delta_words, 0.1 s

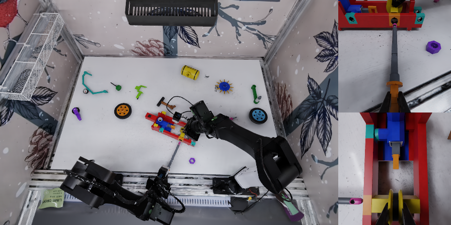R 69 846 335, -46 86 21, 41 0 91, 16. L -25 876 140, 36 50 78, 91 -1 -42, 10. Camera 908, -1 89 45, 100 1 0

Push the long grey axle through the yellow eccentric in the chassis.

R down 7 tipnear 1 tipright 1 close 16 L close 10
